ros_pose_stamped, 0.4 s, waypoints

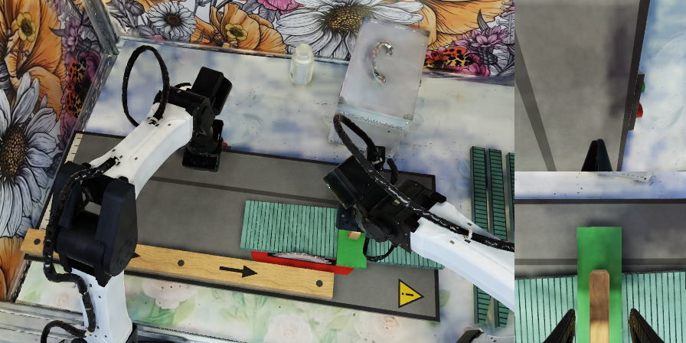R 267 -133 132, 42 -5 -90, -12 -99 0, 47. L 400 166 84, 18 -4 -98, 98 -11 19, 0. Camera -37 37 896, 45 3 -89, 3 -100 -2
right_pose: {position: {x: 0.2667, y: -0.1333, z: 0.1318}, orientation: {x: 0.974, y: -0.058, z: 0.218, w: 0.014}}
right_gripper: {position: 0.0473}
left_pose: {position: {x: 0.4004, y: 0.1662, z: 0.0843}, orientation: {x: 0.744, y: 0.661, z: 0.058, w: 0.075}}
left_gripper: {position: 0.0000}

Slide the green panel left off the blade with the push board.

right_pose: {position: {x: 0.2653, y: -0.1305, z: 0.0929}, orientation: {x: 0.974, y: -0.060, z: 0.218, w: 0.009}}
right_gripper: {position: 0.0484}
left_pose: {position: {x: 0.4002, y: 0.1664, z: 0.0840}, orientation: {x: 0.744, y: 0.661, z: 0.057, w: 0.074}}
